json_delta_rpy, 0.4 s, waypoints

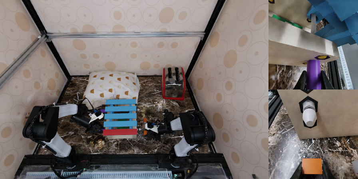R 172 -144 21, 3 87 -50, 100 -5 -2, 32. L 168 147 87, -26 -84 -48, -86 -2 50, 24. Camera -151 -56 866, 64 -1 -76, -1 -100 0

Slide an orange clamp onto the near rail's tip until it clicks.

{"right": {"position": {"x": 0.2, "y": 0.0, "z": 0.0}, "rotation": {"roll": 0.0, "pitch": -0.1, "yaw": 0.0}, "grip": 0.27}, "left": {"position": {"x": 0.2, "y": 0.2, "z": 0.1}, "rotation": {"roll": 0.0, "pitch": -0.1, "yaw": 0.0}, "grip": 0.23}}
